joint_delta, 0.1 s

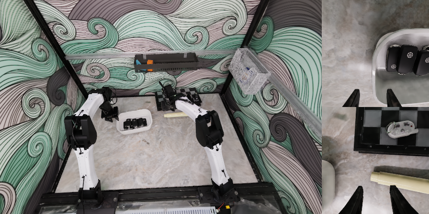R joints 25 129 110 -39 5 15, 520 -76 115, 53 14 -84, 17 -98 -6, 37. L joints -1 129 116 -77 6 -12, 438 275 101, 0 -10 -99, 18 -98 10, 36. Camera -108 -21 856, 65 -1 -76, -4 -100 -2

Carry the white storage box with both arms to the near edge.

R544505506477509541499 L500500500500500500499
